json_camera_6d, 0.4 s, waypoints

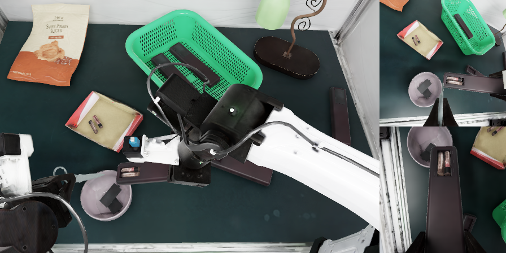R -23 79 559, -34 38 86, 3 -91 42, 47. L -206 92 480, 21 -32 92, 93 -23 -29, 4. Camera 728, 5 -47 -88
{"right": {"position": [-0.023, 0.079, 0.559], "rotation": [-0.940, -0.167, -0.296, 0.030, -0.908, 0.419], "gripper": 0.047}, "left": {"position": [-0.206, 0.092, 0.480], "rotation": [-0.302, -0.920, -0.250, 0.929, -0.225, -0.292], "gripper": 0.004}}

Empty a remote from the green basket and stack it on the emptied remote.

{"right": {"position": [-0.047, 0.066, 0.564], "rotation": [-0.903, -0.256, -0.344, 0.081, -0.889, 0.450], "gripper": 0.000}, "left": {"position": [-0.196, 0.043, 0.456], "rotation": [-0.245, -0.933, -0.263, 0.916, -0.134, -0.379], "gripper": 0.000}}
